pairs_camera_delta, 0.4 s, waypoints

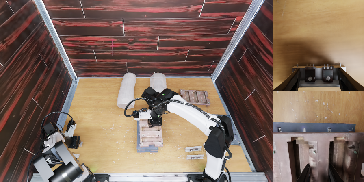R 78 177 800, -21 64 74, 0 -76 65, 28. L -373 304 871, 3 34 94, 100 3 -4, 61. Camera 890, -1 -63 -78

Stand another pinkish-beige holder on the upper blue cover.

R: position x=-4 y=-9 z=-6 rotation rx=+1.2 ry=-1.1 rz=+1.6 grip=-28 | L: position x=+0 y=+0 z=+0 rotation rx=+0.0 ry=+0.1 rz=+0.0 grip=+1
